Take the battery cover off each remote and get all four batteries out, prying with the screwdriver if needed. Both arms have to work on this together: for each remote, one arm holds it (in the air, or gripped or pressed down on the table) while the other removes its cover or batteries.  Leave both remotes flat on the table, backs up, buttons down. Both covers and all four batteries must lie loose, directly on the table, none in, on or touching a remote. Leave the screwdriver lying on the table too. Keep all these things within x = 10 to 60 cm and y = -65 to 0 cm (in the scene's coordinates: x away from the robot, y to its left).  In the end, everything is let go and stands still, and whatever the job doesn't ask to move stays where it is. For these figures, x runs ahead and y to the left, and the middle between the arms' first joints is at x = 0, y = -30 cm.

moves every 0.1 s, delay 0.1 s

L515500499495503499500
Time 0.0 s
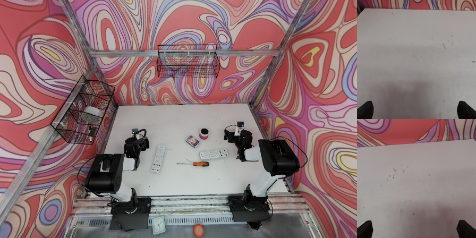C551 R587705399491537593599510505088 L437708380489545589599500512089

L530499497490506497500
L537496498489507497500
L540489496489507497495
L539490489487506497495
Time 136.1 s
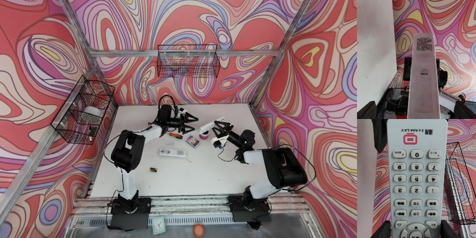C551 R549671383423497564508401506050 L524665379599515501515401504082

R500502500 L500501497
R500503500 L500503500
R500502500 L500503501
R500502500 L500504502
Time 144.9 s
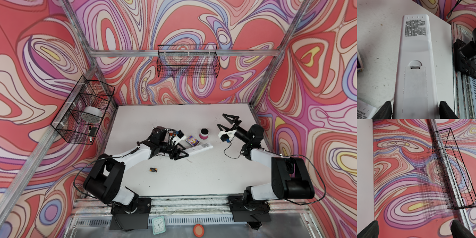C551 R556663386425499566516403516075 L508691343588548505525463411049

R487515509485494503500 L477539479524513511490
R489517505487495502500 L483529487518510509490
R489517504487495502500 L484530487517510508490
R488517504487494502500 L484532487517511508490
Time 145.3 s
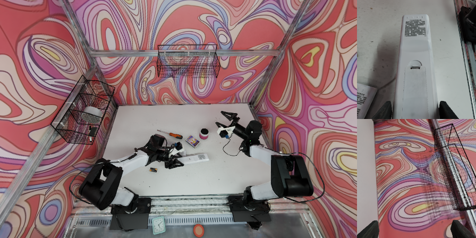C551 R555662389425502566518404523075 L503700337584555503516481403049

R488515505488494502500 L484532486515510507490
R487515506488494503500 L486537487513508506490
R486516506487494503500 L488538492512507505490
R487516504488494503500 L492533496510505503490
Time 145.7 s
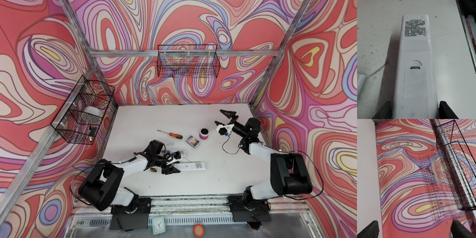C551 R553662392424504565519406528075 L498710331580559502508493401049

R486515506487495503500 L495529500507503503490
R485514507486495503500 L498523504505502501490
R483514510485494503500 L499519505504501501490
R482515510484494503500 L499518504
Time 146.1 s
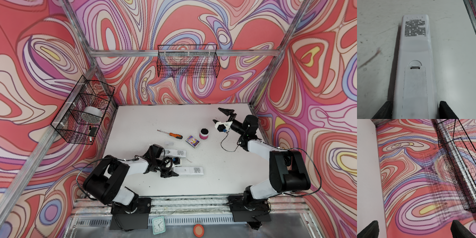C551 R551661395424506564521408533075 L497717330579561502505497400049

R482518511483494503500 L498516502
R481519510482494503500 L498515502
R480519510482494503500 L498513501
R479519510482495503500 L497512500
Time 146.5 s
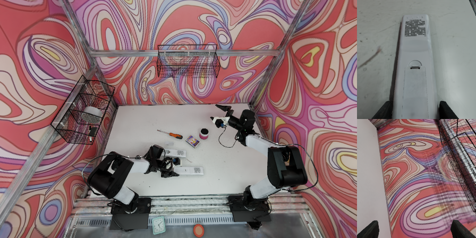C551 R548661400423510563523412542075 L498719331580560503504500400049

R477520510481495503500 L496511498
R476521511480495503500 L496511498
R475522512479495503494 L496511497
R474523512479495503494 L496511497
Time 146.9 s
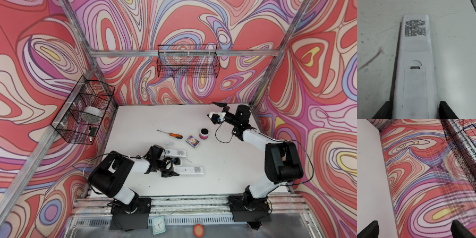C551 R543660405422514561525418551073 L498719332580560504504501400049

R472524511478495503495 L496510497498499502490
R470525510477495503500 L495510496497499503490
R468527510476495503500 L495509496497499503490
R466528510475496503500 L495508496496499503490
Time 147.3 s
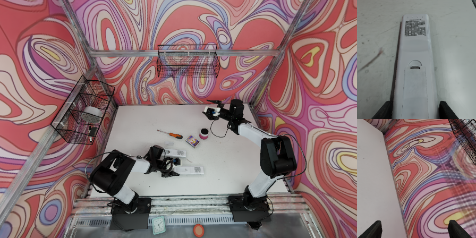C551 R535661410422521558527426562069 L498720332581559504504502400049

R463531509473496502495 L495507496496499503490
R460534508471496502495 L495506496497499503490
R456537506470496501494 L495506496497499503490
R454540504469497500500 L495506496497499503490
